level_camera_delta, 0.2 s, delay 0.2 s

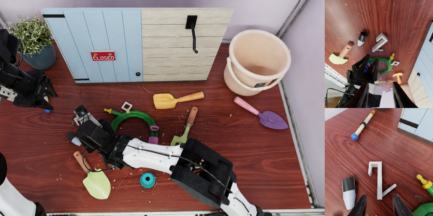R -204 800 312, -50 63 59, 77 2 63, 36. L -296 668 344, 37 93 2, 9 -6 99, 37. Camera 861, 5 90 44, 100 -5 0

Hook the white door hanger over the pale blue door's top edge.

R500504500500501499499 L503499500500500498501
